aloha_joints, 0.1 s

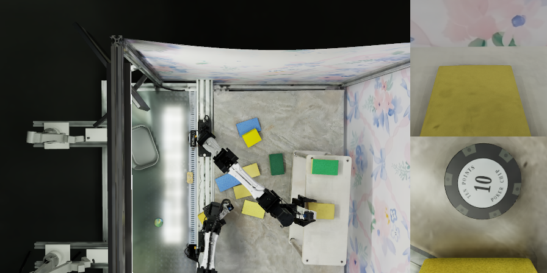R joints 79 79 38 -43 6 46, 57 -97 24, 12 7 -99, 54 -84 1, 88. L joints -44 113 115 -19 -39 -12, 482 -9 372, 97 -6 -23, -6 -100 1, 83. Camera 5 357 2005, 0 -2 -100, 100 0 0
[-0.767, 1.976, 2.010, -0.325, -0.689, -0.201, 0.90, 1.383, 1.381, 0.655, -0.752, 0.103, 0.798, 0.95]

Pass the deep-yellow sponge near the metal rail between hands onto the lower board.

[-0.801, 1.895, 1.905, -0.314, -0.733, -0.218, 0.90, 1.385, 1.398, 0.657, -0.757, 0.091, 0.801, 0.94]
